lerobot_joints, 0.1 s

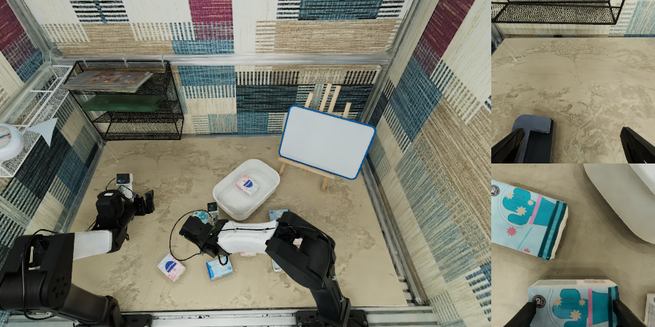R joints 62 114 71 -29 25 50, 260 28 24, 49 5 -87, 13 -99 2, 63. L joints 1 87 26 36 1 1, 399 310 91, 89 0 -45, -1 -100 -1, 93. Camera -107 -63 886, 62 -1 -78, -2 -100 -1
{"right_j1.pos": 61.8, "right_j2.pos": 113.5, "right_j3.pos": 70.6, "right_j4.pos": -28.8, "right_j5.pos": 25.1, "right_j6.pos": 49.6, "right_grip.pos": 67, "left_j1.pos": 1.2, "left_j2.pos": 87.5, "left_j3.pos": 26.2, "left_j4.pos": 36.1, "left_j5.pos": 1.5, "left_j6.pos": 1.4, "left_grip.pos": 99}

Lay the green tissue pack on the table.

{"right_j1.pos": 61.7, "right_j2.pos": 113.1, "right_j3.pos": 69.5, "right_j4.pos": -27.4, "right_j5.pos": 24.4, "right_j6.pos": 49.3, "right_grip.pos": 23, "left_j1.pos": 1.2, "left_j2.pos": 87.5, "left_j3.pos": 26.2, "left_j4.pos": 36.1, "left_j5.pos": 1.5, "left_j6.pos": 1.4, "left_grip.pos": 99}
